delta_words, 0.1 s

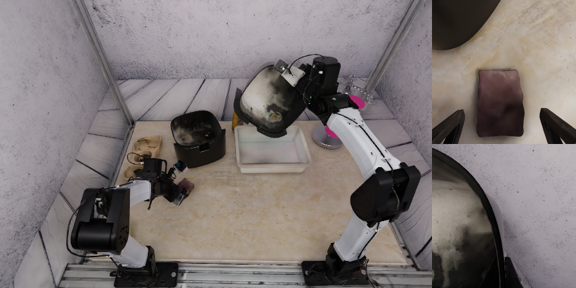R 248 457 707, -18 21 96, 56 -78 27, 4. L -176 835 487, 39 80 45, 76 -2 -65, 84. Camera 880, -2 76 65, 100 3 0

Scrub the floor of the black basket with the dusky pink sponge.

R right 7 up 36 away 3 tipaway 6 cw 2 tipright 1 close 4 L right 4 up 15 away 9 tipaway 6 cw 1 tipright 3 open 1
